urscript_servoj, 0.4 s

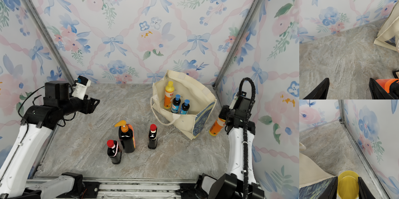R joints -25 67 61 -32 -1 0, 324 -456 241, 71 -33 -62, -42 -91 -1, 31. L joints -8 66 80 -50 10 8, 323 226 326, 75 -29 -59, -37 -93 -2, 65. Camera -112 -52 856, 64 1 -77, 1 -100 0
servoj([-0.4320, 1.1731, 1.0708, -0.5623, -0.0144, 0.0075]) # right
rq_move(170) # right
servoj([-0.1425, 1.1472, 1.3913, -0.8723, 0.1717, 0.1415]) # left
rq_move(75) # left

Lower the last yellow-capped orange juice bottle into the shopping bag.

servoj([-0.4349, 1.1829, 1.0702, -0.5375, -0.0207, -0.0032]) # right
rq_move(255) # right
rq_move(76) # left
